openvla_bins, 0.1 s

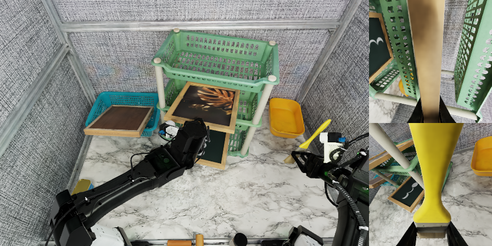R 386 108 707, -39 -36 85, 88 14 46, 37. L 52 0 723, 28 -54 79, 4 -82 -57, 14. Camera 893, -1 -64 -77

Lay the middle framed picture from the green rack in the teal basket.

128 128 128 128 128 128 0 123 129 119 129 132 131 0
